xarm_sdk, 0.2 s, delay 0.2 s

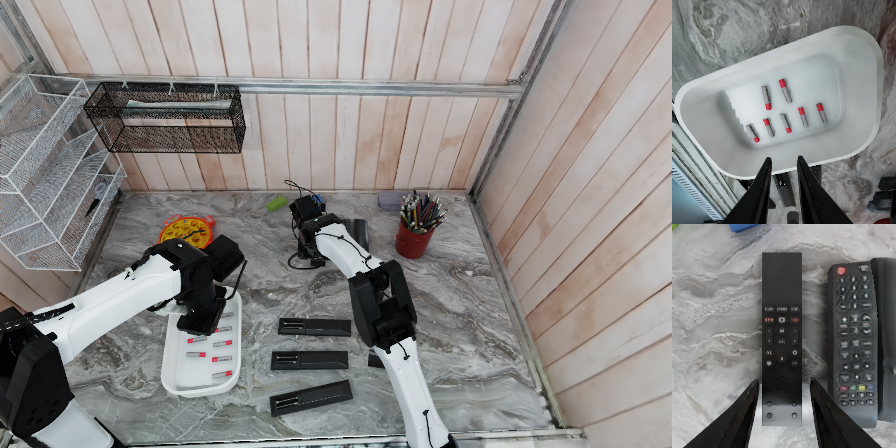R 522 -65 27, 44 -1 -90, -1 -100 1, 53. L 255 157 113, 1 8 -100, 99 -14 0, 27. Camera -86 -97 879, 64 -1 -77, 2 -100 3
right.set_servo_cartesian([521.8, -65.3, 27.1, 179.6, -26.4, -0.4])
right.set_gripper_position(479)
left.set_servo_cartesian([254.6, 156.7, 113.2, -179.7, -4.4, 82.2])
left.set_gripper_position(246)

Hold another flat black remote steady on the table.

right.set_servo_cartesian([503.8, -67.9, 74.3, 179.9, -26.5, -0.2])
right.set_gripper_position(491)
left.set_servo_cartesian([254.8, 156.6, 113.4, -179.8, -4.4, 82.2])
